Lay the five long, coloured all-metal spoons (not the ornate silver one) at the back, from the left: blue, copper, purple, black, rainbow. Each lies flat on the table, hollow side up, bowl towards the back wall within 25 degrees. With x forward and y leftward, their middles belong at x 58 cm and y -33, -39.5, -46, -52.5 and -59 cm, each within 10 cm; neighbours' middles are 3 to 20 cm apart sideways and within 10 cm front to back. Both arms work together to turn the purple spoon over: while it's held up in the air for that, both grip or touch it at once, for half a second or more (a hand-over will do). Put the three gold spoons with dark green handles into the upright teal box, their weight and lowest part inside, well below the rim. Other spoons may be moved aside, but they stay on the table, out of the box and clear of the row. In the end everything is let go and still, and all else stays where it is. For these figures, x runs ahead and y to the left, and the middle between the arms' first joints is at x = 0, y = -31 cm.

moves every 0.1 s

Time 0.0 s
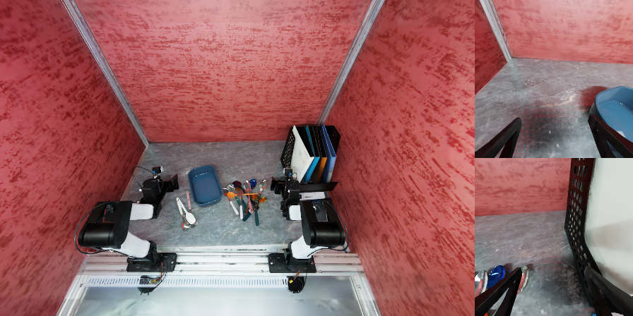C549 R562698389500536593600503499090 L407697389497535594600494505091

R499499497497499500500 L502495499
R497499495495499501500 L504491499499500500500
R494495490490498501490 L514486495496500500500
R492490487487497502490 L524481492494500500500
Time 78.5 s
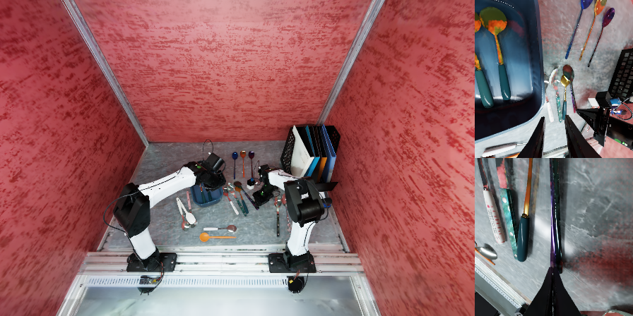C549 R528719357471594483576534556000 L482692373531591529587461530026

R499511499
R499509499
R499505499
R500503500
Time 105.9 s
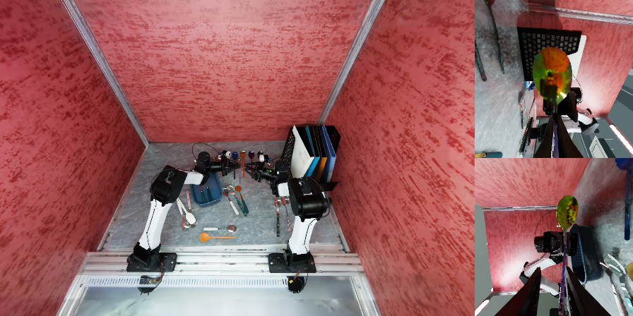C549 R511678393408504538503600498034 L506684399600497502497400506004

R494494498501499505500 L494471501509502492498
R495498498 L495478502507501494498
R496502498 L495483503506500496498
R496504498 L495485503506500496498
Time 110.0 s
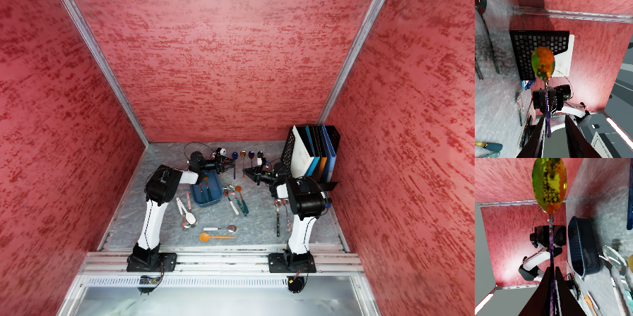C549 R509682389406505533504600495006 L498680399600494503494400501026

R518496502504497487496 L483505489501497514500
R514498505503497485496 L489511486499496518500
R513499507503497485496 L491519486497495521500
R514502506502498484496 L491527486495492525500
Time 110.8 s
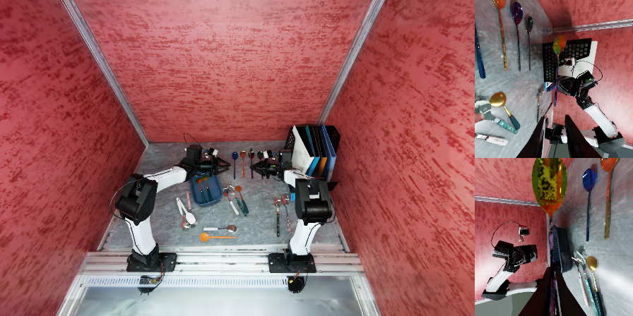C549 R519684397411532532534594500006 L491678391593531520531405503026

R531521514499500468496 L481542465490486546500
R538531518496501462496 L477541465490485548500
R543537519495501457496 L475536467491484549500
R547538518494501454496 L473531470492484546500
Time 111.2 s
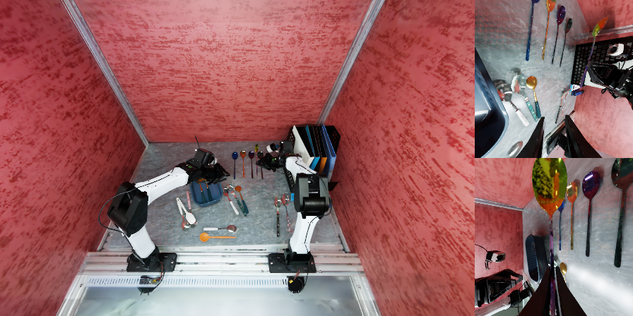C549 R530690408430562536567574502006 L489686379565570528569430517026

R549537518495501452496 L471528472492485543500
R551535519495501452496 L471524479492487534500
R552534520495502451496 L473519486493489526500
R549539519496502454496 L485518489494493520496
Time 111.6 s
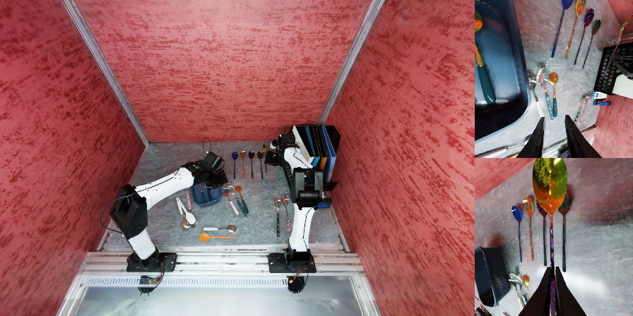C549 R543699416461584537591542500006 L486688374542585531583450524026

R544544516496501457496 L497519488493496517500
R533543510496501467496 L516523484491498519500
R525538508497501476496 L529528479489499522500
R516526506500501485496 L535534475488499526500
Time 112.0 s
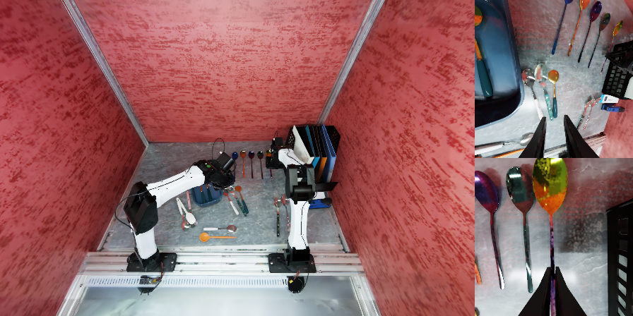C549 R553715420492595531600508499006 L492689372530590530588461527023

R510516507502500491496 L533539472487499529500
R505510505502500495496 L523546474487498530500
R501511503501500497496 L513551476487497529500
R500511500 L498552479488497526500
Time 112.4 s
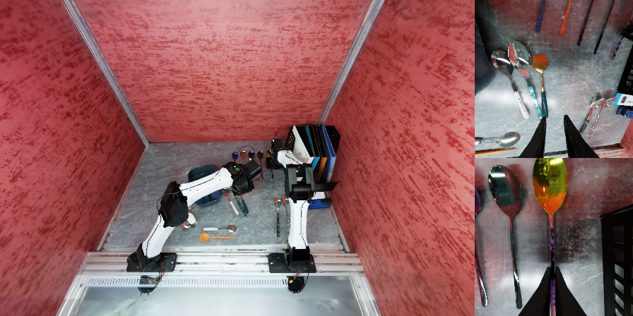C549 R556719422499594534600501499006 L512698366513596524594481527023

R499510498 L489549482490497523500
R498507498499500499518 L483541486492497519500
R498505498499500499518 L484533490494498515500
R498504498499500499513 L485528493495498512500
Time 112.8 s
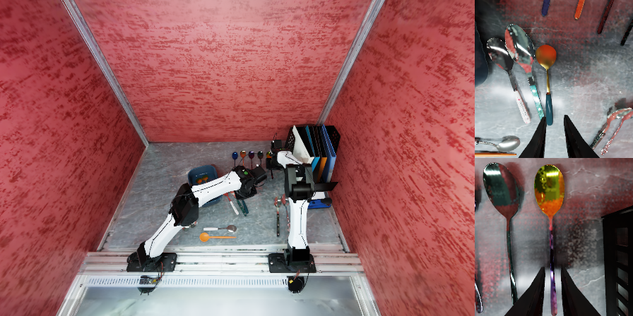C549 R556720423500594535600501499022 L511706364503598520595492529023

R498504496 L487525493495499511500
R498497495 L488523493495499510500
R498489495497500500500 L488521493495500510500
R498476494 L487520492495500509500
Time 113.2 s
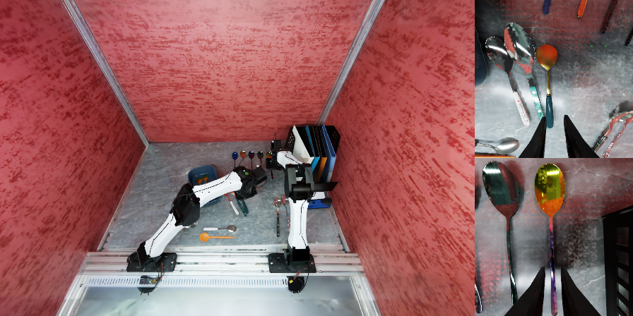C549 R556720422500594535600500499022 L511707364502598519595493530023

R498463494 L487519492495500509500
R497452490500500501500 L488519492495500509500
R497445484502500502500 L488518493496500509500
R495441469505501504500 L491513494497500507500
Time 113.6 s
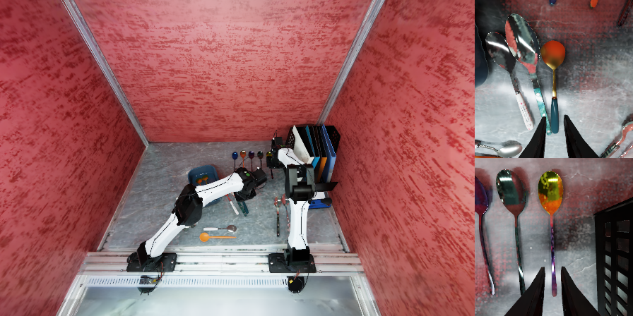C549 R556713420500594533600500499022 L509711363495599516595499530023

R494440458507501505500 L494504496498500503500
R492450444509501508506 L498497498
R490458444511501510506 L500496500
R489467450512502510505 L501496500
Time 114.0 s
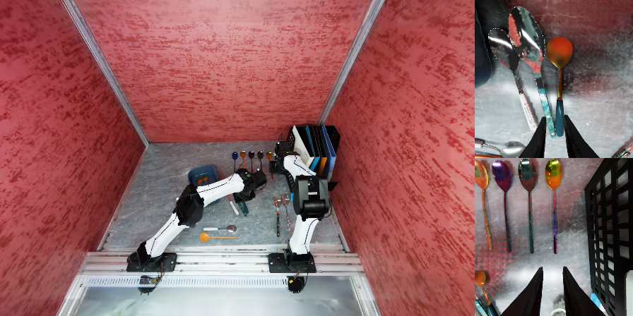C549 R556702400496593537600504499028 L508713362493599515595502530023

R489470461512502510500 L501496500
R490473477511502509500 L501496500
R491477485509501507500 L501496500
R493482495507501506500 L501496500
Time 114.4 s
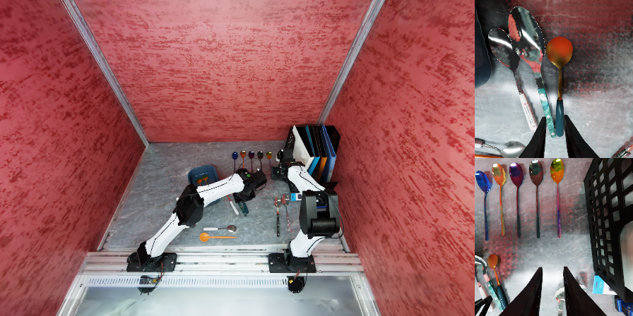C549 R554697391492590544600509499029 L508713362493599515595502530023

R494486498505501505500 L501497500
R495487500504501504500 L501497500
R495487500503501504500 L501497500
R496487499503501503500 L501497500
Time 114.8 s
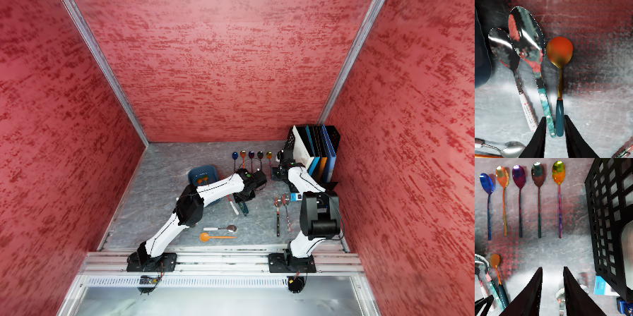C549 R554697391491589545599511499029 L508713362493599515595502530023

R496487499503502503500 L501497501
R497488499503501503500 L501497500
R497492499 L501497500
R498498499 L501497500
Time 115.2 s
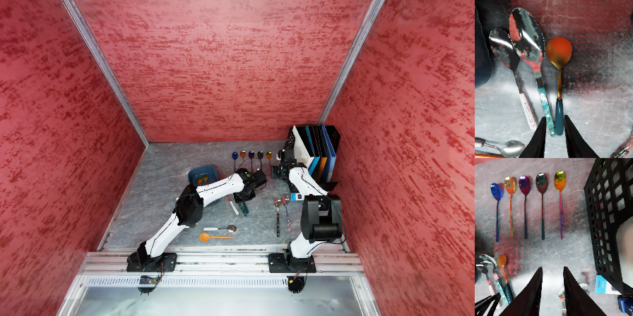C549 R553693391489587548599513499029 L508712362494599515595502530023

R499502499
R500503499
R500502499
hold
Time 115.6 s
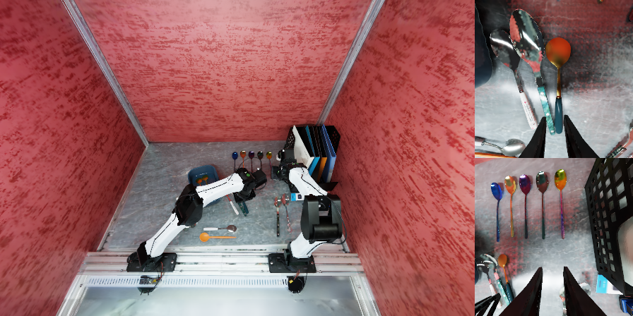C549 R553694390489587548599514499029 L508711362494599515595501530023

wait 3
L502509501
L504516501
L505521502500501501500
L506525501
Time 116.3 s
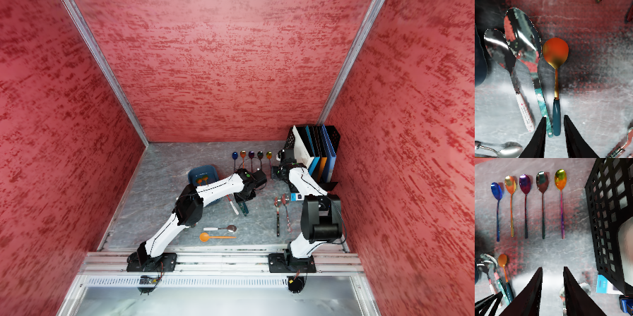C549 R553694390489587548599514499029 L509712363495599516595500530023

L504526501
L503530500499501503500
L500531498498501504500
L499532498498501504500
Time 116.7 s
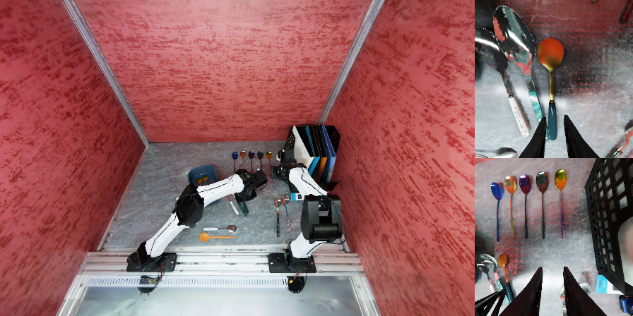C549 R553694390489587548599514499029 L511714364497598517595497530023

L498529498498501504500
L499527498498501504500
L499524498498501504500
L499523498498501504500
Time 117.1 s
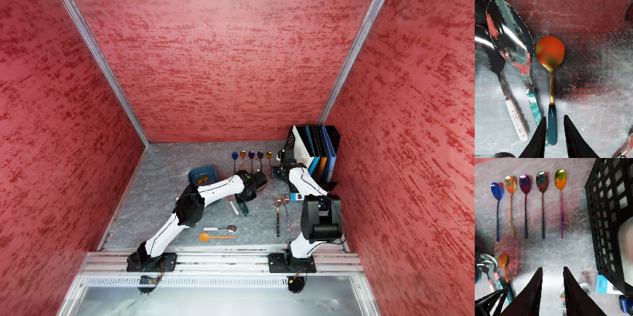C549 R553694390489587548599514499029 L511715364498598517595497530023

L498523497498501504500
L498523497498501504500
L497520497498501504500
L498513498498501503500
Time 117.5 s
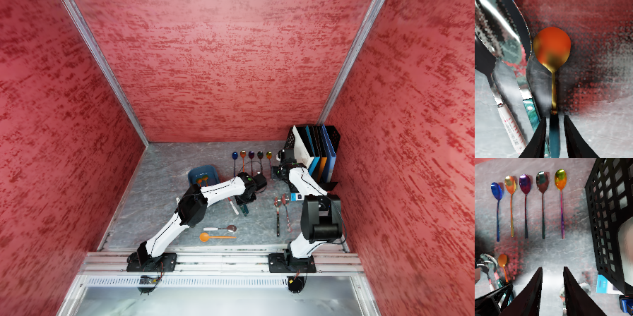C549 R553694390489587548599514499029 L510721363495599515595501530023

L499504499
L500498500
L501497500
L500497501
L500497500
L500497500
L500497500
L501498501
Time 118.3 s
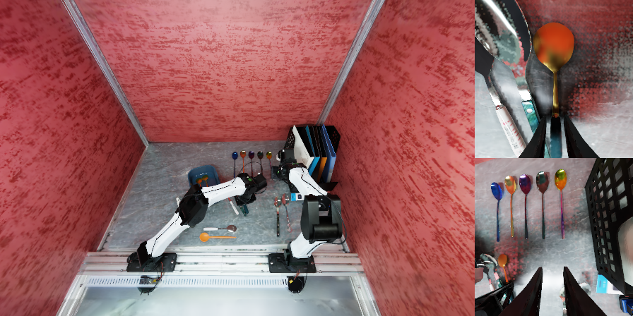C549 R553694390489587548599514499029 L510721363494599515596501529023

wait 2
L499502499
L499502499
L499502500
L499502500
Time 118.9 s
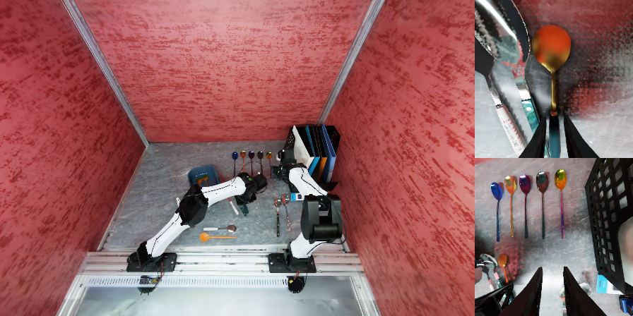C549 R553694390489587548599514499029 L510721363494599515596501529023

L499501499500500500478
L499501499500500500478
L499500500500500500489
L499500500500500500489
L499493500500500500489
L499486500
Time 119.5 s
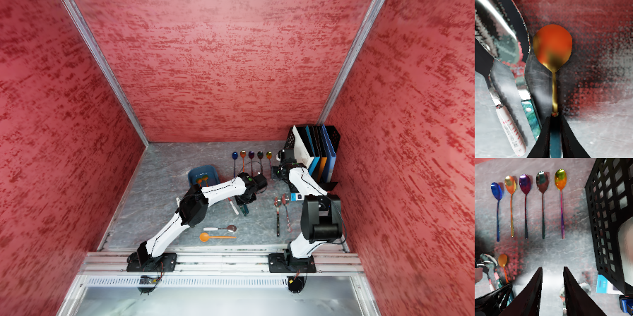C549 R553694390489587548599514499029 L510721363494599515596501529012

L499474499
L499463499502500498490
L495447501503500496490
L488435501504500495490
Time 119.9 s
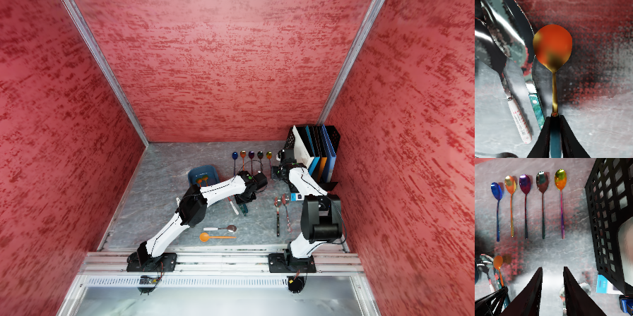C549 R553694390489587548599514499029 L509716362492599514596503529012

L475426508505499494490
L463426515505499493490
L442445526504498496490
L428467534501497499490
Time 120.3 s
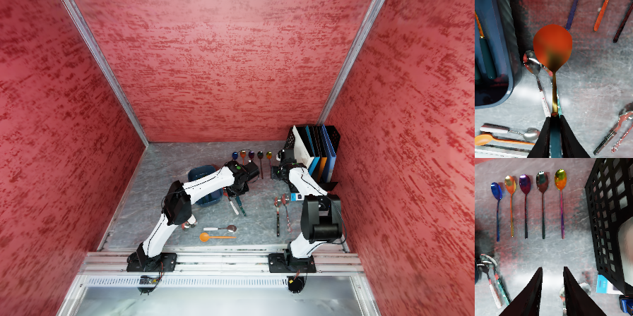C549 R553694390489587548599514499029 L500700364496599517596499529012

L423483538
L428488539501500499490
L441488534503502498490
L453486532504503497490
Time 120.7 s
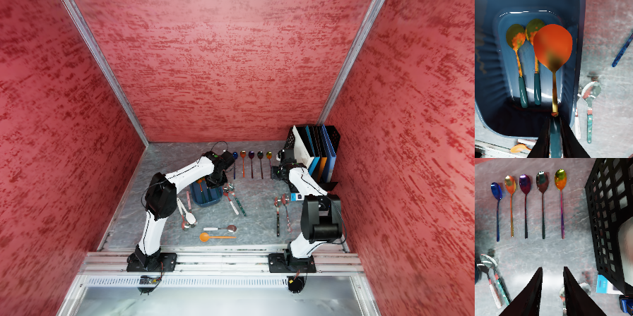C549 R553694390489587548599514499029 L471701376490599510594506534012

L472488522505503496490
L485491516505503496490
L496489510506503496490
L501485508506502495490
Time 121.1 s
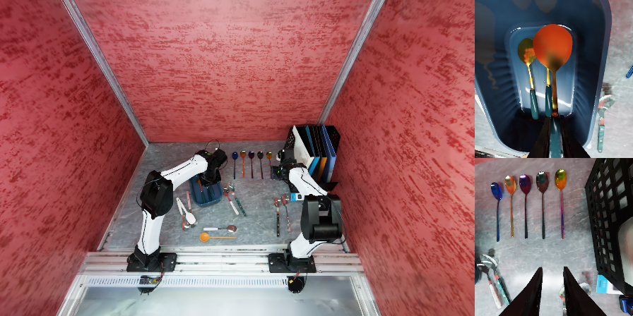C549 R553694390489587548599514499029 L465704379489599510594507532012

L502482508506501495490
L501481507506500495490
L501481507506499496490
L500481507506499496490
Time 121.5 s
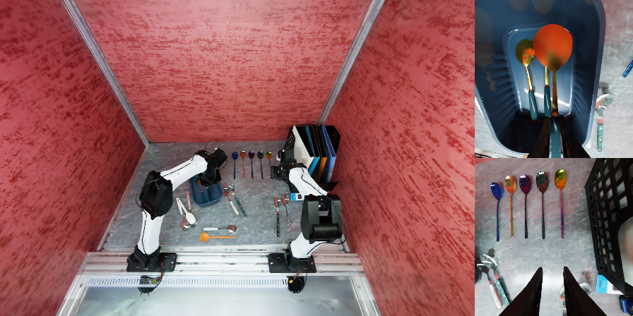C549 R553694390489587548599514499029 L465703380491599512595505531012

L500483506505499496490
L500489505503499498490
L500497503
L501502501
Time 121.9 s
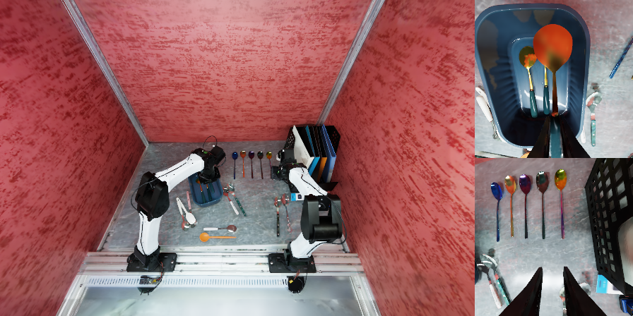C549 R553694390489587548599514499029 L465698381494599515595501532012

L501502501
L501502501
L501502501
L501502501
L500503500
L499505499
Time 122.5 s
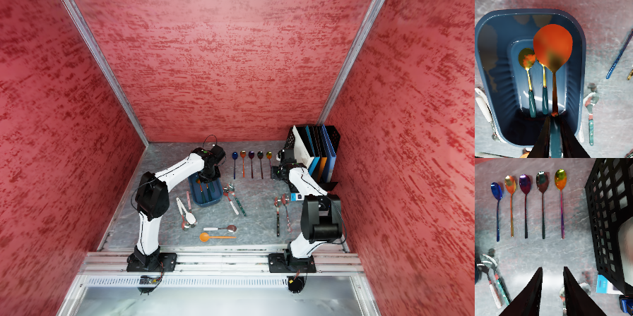C549 R553694390489587548599514499029 L466698382494598516595500532012

L499506498
L499505498
L499504498
L499502499
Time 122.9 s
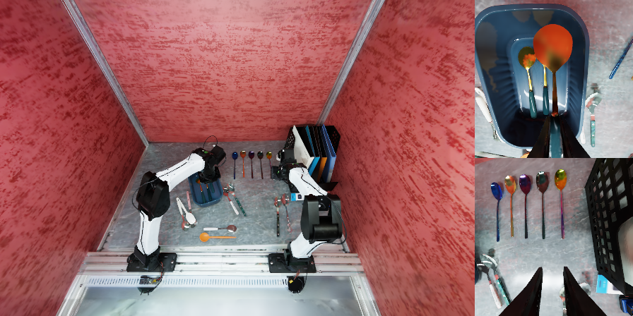C549 R553694390489587548599514499029 L465699381494599515595501532012

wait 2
L500510499
L500518499
L500529499
L501535500
L503536502
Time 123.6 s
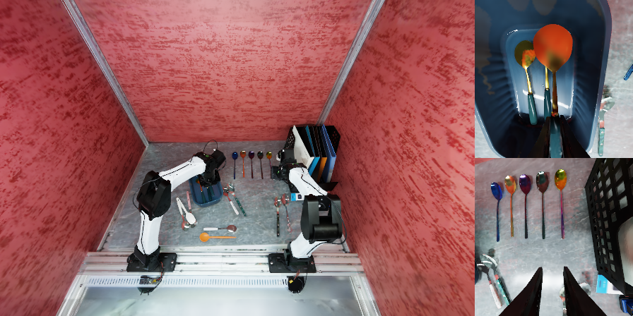C549 R553694390489587548599514499029 L464705380492599513595503532012

L504534504502500498490
L505527505503500498490
L505521505503500498490
L504515505503500498490
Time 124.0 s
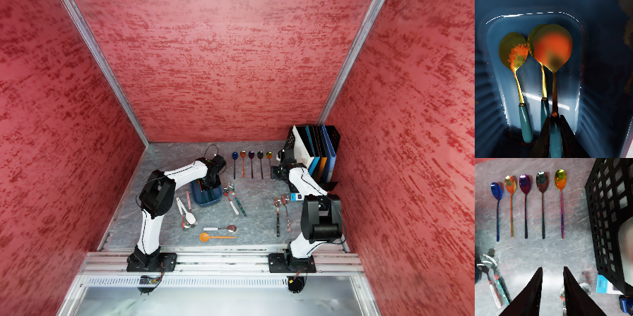C549 R553694390489587548599514499029 L464715380492599513595503532012

L503513504503500498490
L502511502
L502510502
L502507502501500499514
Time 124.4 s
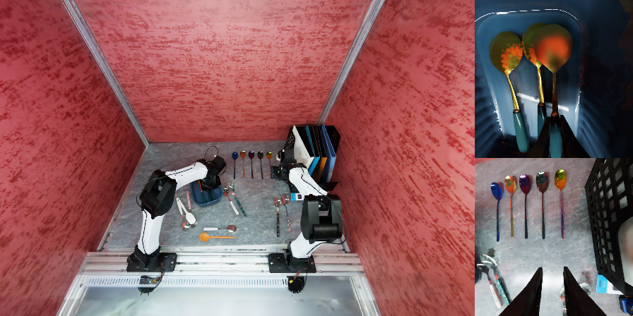C549 R553694390489587548599514499029 L465717381493599515595502532012

L501506501500500500513
L501505500500500500511
L500504500
L501494500
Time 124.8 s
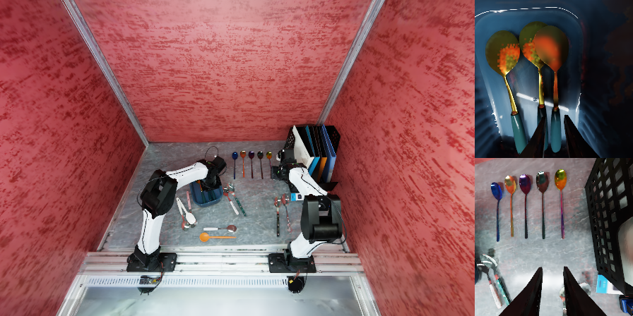C549 R553694390489587548599514499029 L465718381493599515595502532024

L501484500
L501462500
L501442500
L499432495
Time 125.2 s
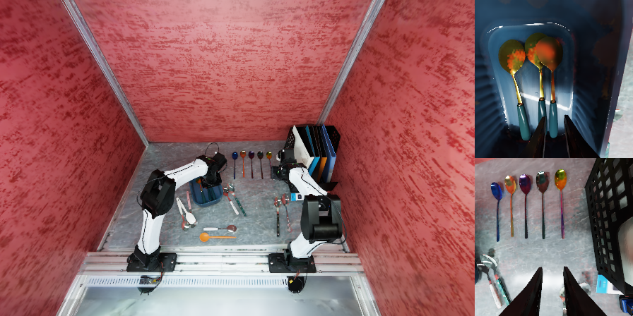C549 R553694390489587548599514499029 L466710382493599515595502532024

L495430486
L489437470
L487444461
L485456455
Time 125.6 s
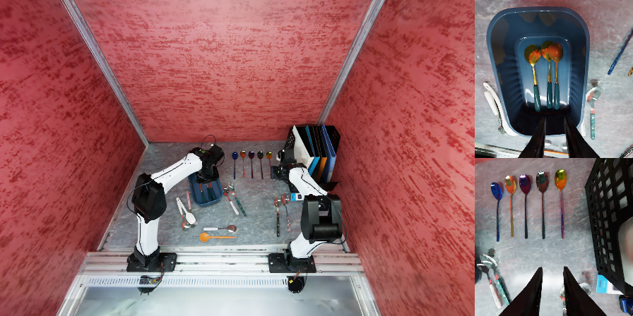C549 R553694390489587548599514499029 L464693377494599516595501532024

L486468451
L488480459
L491486470
L495490484
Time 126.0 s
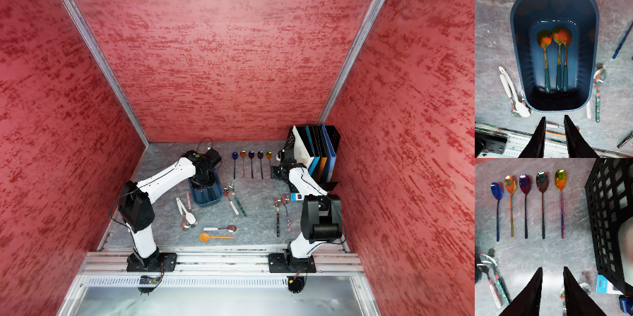C549 R553694390489587548599514499029 L461687366493599514595502531024

L496492490
L497492493
L498492494
L498492494
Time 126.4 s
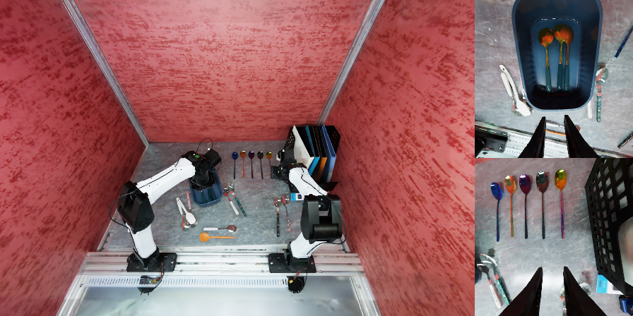C549 R553694390489587548599514499029 L460688366493599513595502532024

L498491494
L498492495
L498494497
L498498499
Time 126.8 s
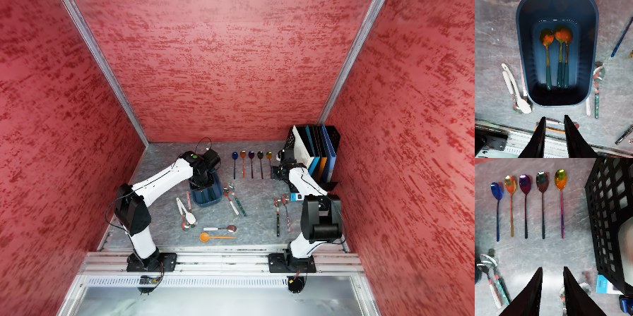C549 R553694390489587548599514499029 L460685364494599515595501532024

L499502500
L500502500
hold
hold
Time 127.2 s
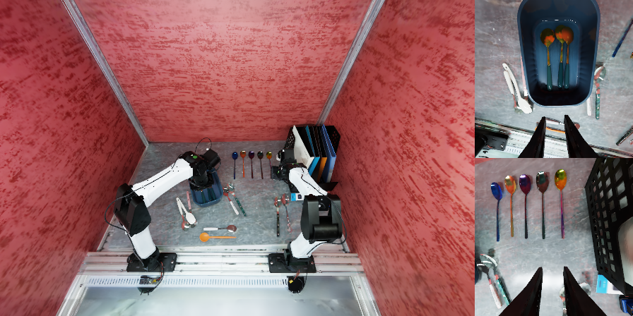C549 R553694390489587548599514499029 L460685364493599515595501532024

hold
hold
hold
hold
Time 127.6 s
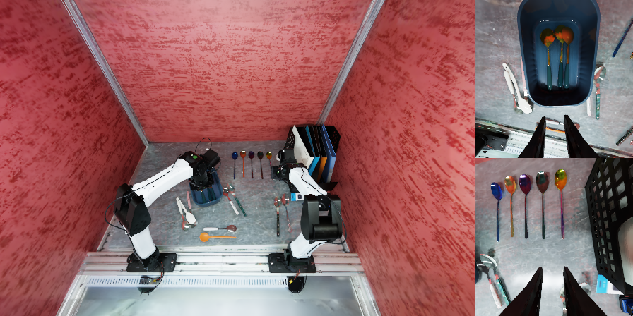C549 R553694390489587548599514499029 L460685364493599515595501532024

hold
hold
hold
hold
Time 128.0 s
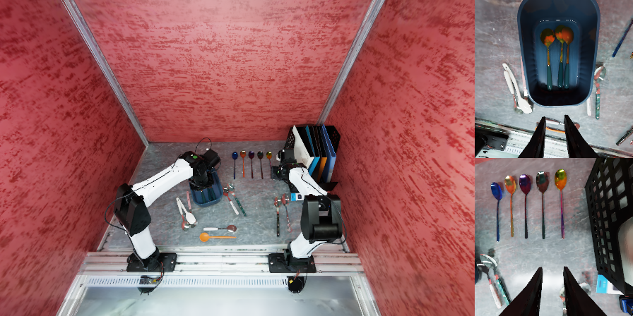C549 R553694390489587548599514499029 L460685364493599515595501532024

done
